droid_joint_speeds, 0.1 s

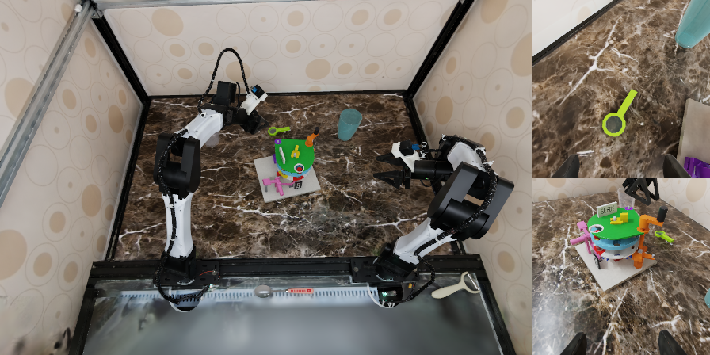R joints -31 96 64 -82 -65 -117, 274 -294 179, 33 87 -38, 94 -35 0, 58. L joints -14 126 99 -21 34 25, 518 69 123, 39 -68 -62, -82 -56 10, 65. Camera -150 43 923, 47 1 -88, -2 -100 -2

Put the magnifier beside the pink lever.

[0.00, 0.00, 0.00, 0.00, 0.00, 0.00, 0.37, 0.01, 0.09, -0.20, 0.31, 0.01, 0.01, 0.30]
